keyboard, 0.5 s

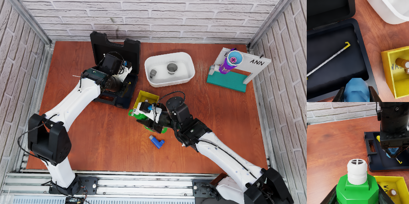R -40 722 206, -84 46 28, 30 -2 95, 44. L -138 809 362, 22 94 27, 86 -6 -50, 30. Camera 911, 1 94 34, 100 -1 0

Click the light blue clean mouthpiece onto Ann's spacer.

R> x44 L> d6 r76 s53 k2 e8 l16 x30
